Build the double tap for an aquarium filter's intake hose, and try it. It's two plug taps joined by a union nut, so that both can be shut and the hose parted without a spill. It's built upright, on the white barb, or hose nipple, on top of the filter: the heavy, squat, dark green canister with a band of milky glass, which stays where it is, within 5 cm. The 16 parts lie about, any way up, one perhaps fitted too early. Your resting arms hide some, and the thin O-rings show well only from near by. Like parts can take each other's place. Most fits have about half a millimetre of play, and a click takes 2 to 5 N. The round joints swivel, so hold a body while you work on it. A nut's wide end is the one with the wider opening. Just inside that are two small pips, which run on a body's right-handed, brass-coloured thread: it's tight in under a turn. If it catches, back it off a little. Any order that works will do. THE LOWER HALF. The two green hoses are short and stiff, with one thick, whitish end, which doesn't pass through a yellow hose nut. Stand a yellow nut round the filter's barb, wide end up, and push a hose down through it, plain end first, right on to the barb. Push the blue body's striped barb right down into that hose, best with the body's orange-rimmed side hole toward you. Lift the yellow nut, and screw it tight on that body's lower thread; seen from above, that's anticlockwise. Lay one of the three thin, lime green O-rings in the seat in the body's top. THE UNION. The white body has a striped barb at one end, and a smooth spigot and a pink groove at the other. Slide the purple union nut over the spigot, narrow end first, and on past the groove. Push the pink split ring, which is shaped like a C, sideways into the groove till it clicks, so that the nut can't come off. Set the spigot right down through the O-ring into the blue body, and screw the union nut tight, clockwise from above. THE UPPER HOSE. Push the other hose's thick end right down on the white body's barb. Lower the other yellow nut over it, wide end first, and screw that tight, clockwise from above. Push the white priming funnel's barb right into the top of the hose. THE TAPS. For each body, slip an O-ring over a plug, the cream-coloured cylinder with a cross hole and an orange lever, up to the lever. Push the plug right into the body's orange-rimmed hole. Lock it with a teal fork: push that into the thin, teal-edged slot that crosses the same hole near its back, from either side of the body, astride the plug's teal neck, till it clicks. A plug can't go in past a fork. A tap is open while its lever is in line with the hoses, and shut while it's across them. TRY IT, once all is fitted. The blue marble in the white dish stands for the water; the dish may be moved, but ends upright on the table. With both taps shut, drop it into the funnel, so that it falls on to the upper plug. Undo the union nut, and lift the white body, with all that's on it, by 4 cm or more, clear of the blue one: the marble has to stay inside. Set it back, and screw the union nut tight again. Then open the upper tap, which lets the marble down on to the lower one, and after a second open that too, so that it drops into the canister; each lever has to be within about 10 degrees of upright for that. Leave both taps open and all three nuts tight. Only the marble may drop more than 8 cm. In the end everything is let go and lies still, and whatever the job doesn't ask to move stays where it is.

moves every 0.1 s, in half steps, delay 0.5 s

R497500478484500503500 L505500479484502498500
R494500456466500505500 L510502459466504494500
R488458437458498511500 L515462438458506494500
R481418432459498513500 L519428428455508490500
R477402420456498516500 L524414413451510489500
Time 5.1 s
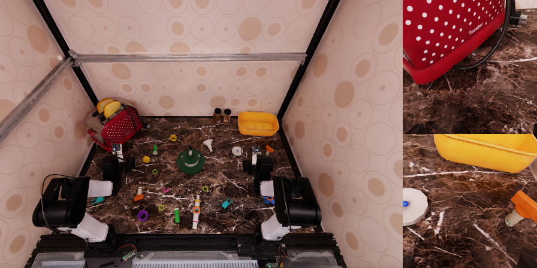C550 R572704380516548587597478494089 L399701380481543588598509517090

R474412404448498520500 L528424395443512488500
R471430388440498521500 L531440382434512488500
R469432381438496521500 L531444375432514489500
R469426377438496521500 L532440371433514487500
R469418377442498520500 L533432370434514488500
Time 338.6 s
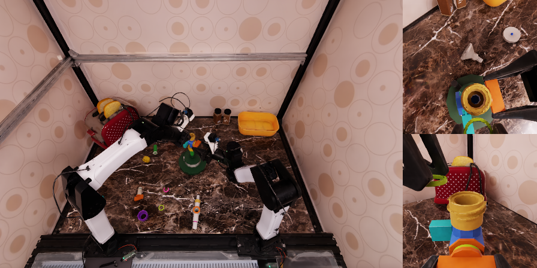C550 R494672379413501550550502586045 L485655378545573551575499434024

hold
hold
L509498510
L516498516
L514498515
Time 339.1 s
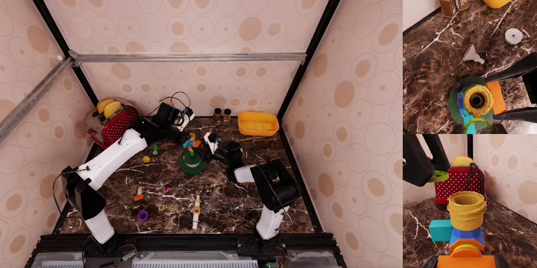C550 R494672379413501550550502586045 L485654378544573552576500435024

L512500513
L511500510498500499500
L511498512
L509502510
L505512504497500501500
L502518501
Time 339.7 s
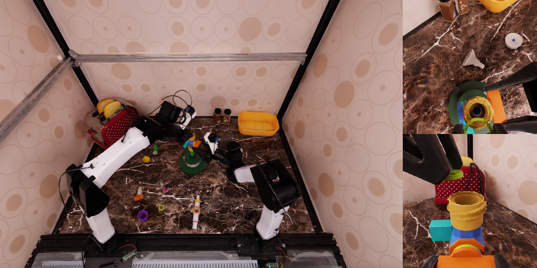C550 R494672379413501550550502586045 L487654381545572553576500435024

L501520498
L501520498
L499522497
L499522497
L498522495
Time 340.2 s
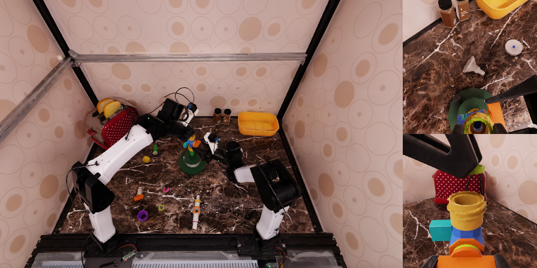C550 R494672379413501550550502586045 L490653384546571554576500435024

L497520497
L497520497
L499514497
L499508497
hold
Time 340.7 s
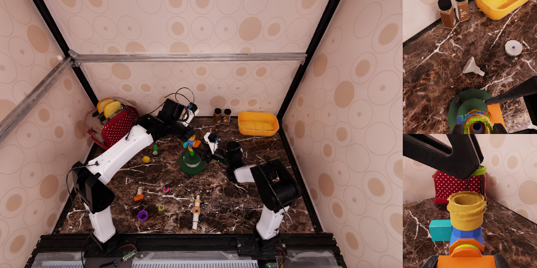C550 R494672379413501550550502586045 L490653384546570554576500435024

hold
hold
hold
hold
L500500500
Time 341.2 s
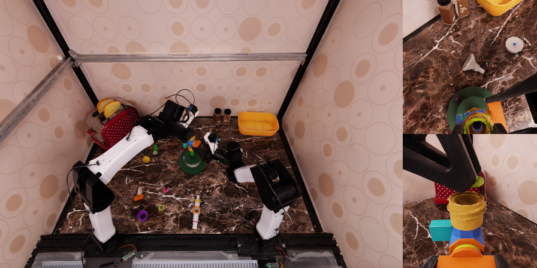C550 R494672379413501550550502586045 L490655383545572553576500435024

L500504500
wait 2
L500494500
L500494500
L501494498
L501494498
L501496498
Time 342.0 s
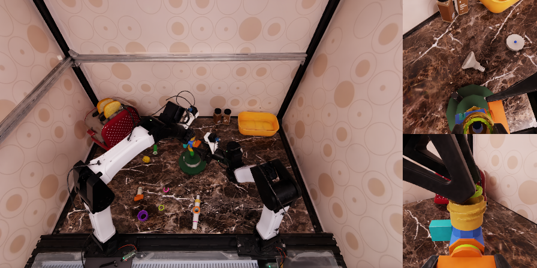C550 R494672379413501550550502586045 L490657383545573552576499435024

L500496500
L498496499
L498496499
L498496499
L498496499
L498496499
L498496499
hold
L499498497
hold
hold
L498496499
L500494500
L500496500
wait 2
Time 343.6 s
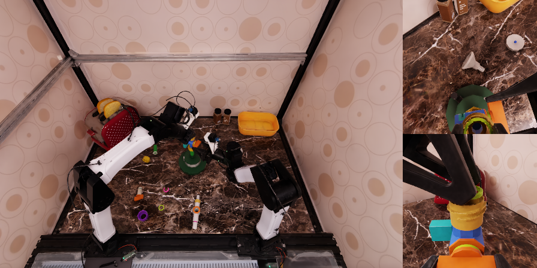C550 R494672379413501550550502586045 L490657383545572552576499435024

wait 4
L502502501
L500506500
L500510500
L500510500
L500506500
hold
hold
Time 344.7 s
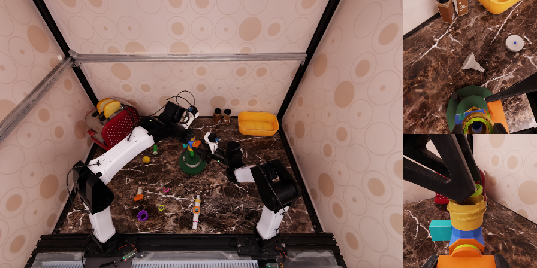C550 R494672379413501550550502586045 L490657383545572553576500435024

L500500500499500502512
L500500500499500502512
L500500500499500502508
hold
hold
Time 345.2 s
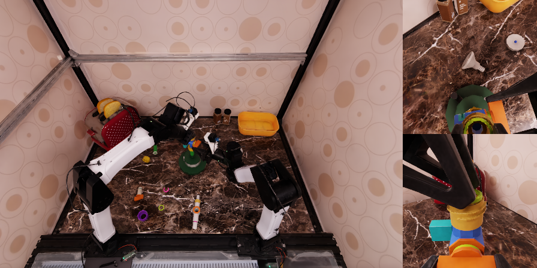C550 R494672379413501550550502586045 L490658383545572553576500435024

hold
hold
hold
L491488490
L482476479
L481478481
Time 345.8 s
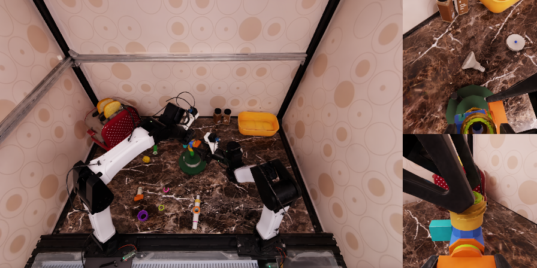C550 R494672379413501550550502586045 L490658383545572553576500435035

L486476485
L492480493
L495488496
L496492499
L496492499
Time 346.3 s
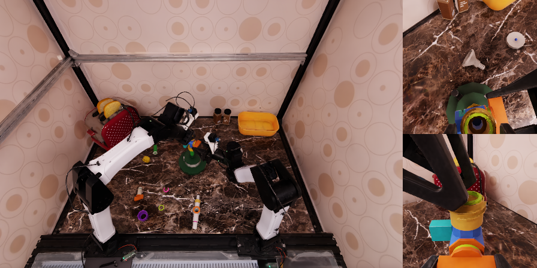C550 R494672379413501550550502586045 L489657382544573552576500435035

L496492499
L498492499
L498492499
L498496499
hold
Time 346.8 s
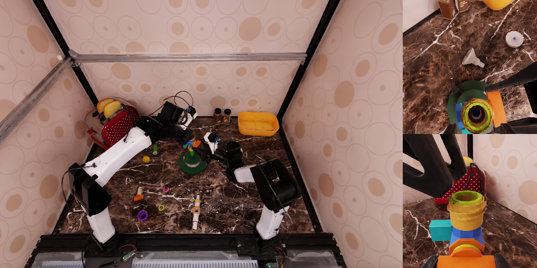C550 R494672379413501550550502586045 L488655381544573552576500435035

hold
hold
hold
L491498501497502501500
L482494504495504502500
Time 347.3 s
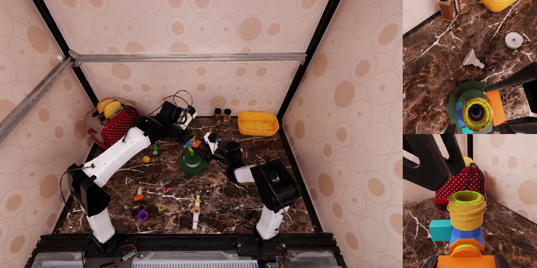C550 R494672379413501550550502586045 L488654380545573552576500435035

L471484511495504502500
L464480517493504502500
L460484522492504504500
L462492523490506505500
L465506526487506506500
L467516527485504507500
R502498505502514501490 L472522526485504507500
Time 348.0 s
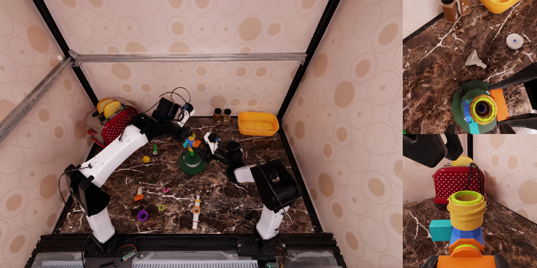C550 R494672379413501550550502586045 L484650382545572553576500435035

R507496511502528501490 L475520523485504505500
R511498512502542501490 L481518525489504502500
R514498513500554500490 L486516527493504502500
R515498512497558501490 L487538506492506504525
R515500512497560501490 L487560483493508508525
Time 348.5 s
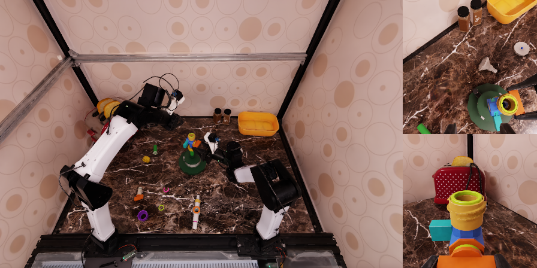C550 R494672379414501551551502586045 L476639387545570555576502435035

R517500512496554499490 L483578458488510511513
R517500512496550499490 L479560446493512508500
R519502511496546499490 L478540448499512504500
R518502508496544499490 L477542445499512504500
R518502508496542499490 L476552447495510507500
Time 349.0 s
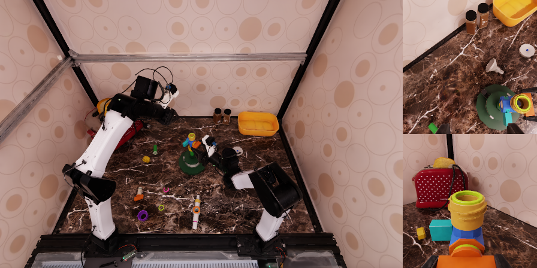C550 R493672378426500567567501574045 L470637390545571555576502435053

R521502507496542499490 L476560447493510508500
R520502509496532499490 L486546468494508504500
R518504508496532499490 L485548465494508506500
R514504507496534499490 L480552459494508506500
R514506507496538499490 L474564442491508507500
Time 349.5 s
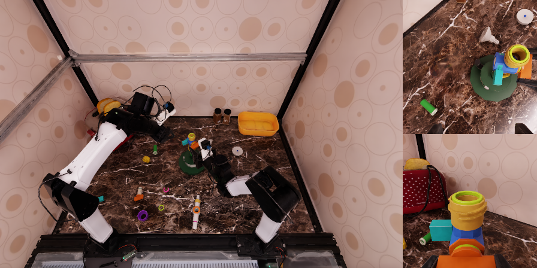C550 R492672377445500584584501555045 L464650375542578546571503430059

R518506510496534499490 L481548457492506506500
R516506510496534499490 L482546460494506506500
R516506508496534499490 L479552457491508507500
R514506507494538498490 L472572440488508511500
R516506508494532498490 L480554455490506509500
